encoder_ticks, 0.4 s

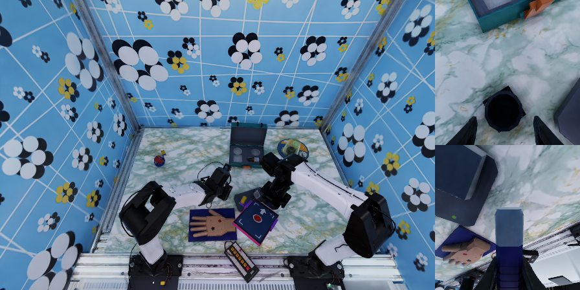R joints 34 89 71 -76 -13 73, 191 -135 124, -19 15 -97, -66 -75 1, 25. L joints -42 98 49 -2 -9 -10, 320 46 43, 54 -30 -78, -49 -87 -1, 61. Camera -119 67 883, 64 0 -77, 1 -100 0
2430,3061,2851,1187,1898,2884,25,1569,3161,2605,2021,1948,1940,61

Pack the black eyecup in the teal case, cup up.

2430,3061,2851,1187,1898,2884,0,1575,3213,2626,2067,1952,1937,62
